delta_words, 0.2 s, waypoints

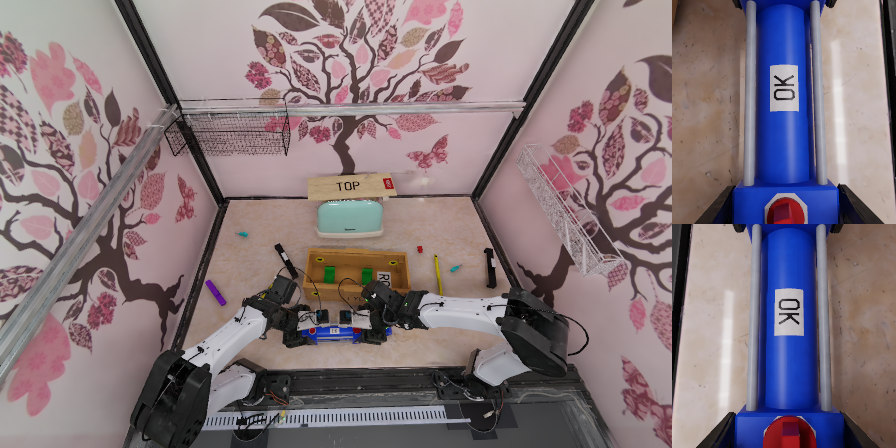R 58 841 273, -55 84 -2, -4 0 100, 60. L -82 840 269, 55 83 1, 3 -1 -100, 60. Camera 888, -1 77 64, 100 1 0

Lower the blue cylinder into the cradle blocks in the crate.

R right 4 up 44 away 1 tipaway 0 close 18 L left 2 up 44 tipaway 0 close 17
